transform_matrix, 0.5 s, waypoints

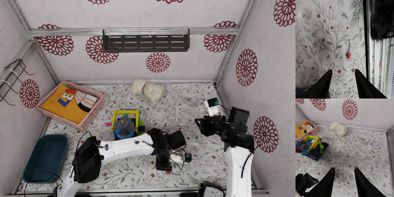R 277 -301 259, 74 35 -57, 35 -93 -13, 44. L 149 -146 94, -1 -22 -97, -99 15 -3, 54. Camera -136 -55 900, 65 -1 -76, -2 -100 0
right matrix: 0.575 0.345 0.742 0.277 0.101 -0.930 0.354 -0.301 0.812 -0.129 -0.570 0.259; gripper: 0.044
left matrix: -0.156 -0.988 -0.006 0.149 -0.963 0.153 -0.223 -0.146 0.222 -0.029 -0.975 0.094; gripper: 0.054

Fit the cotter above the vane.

right matrix: 0.576 0.344 0.741 0.278 0.101 -0.930 0.353 -0.301 0.811 -0.129 -0.571 0.259; gripper: 0.045
left matrix: -0.171 -0.984 -0.046 0.136 -0.969 0.176 -0.174 -0.143 0.179 0.015 -0.984 0.061; gripper: 0.053
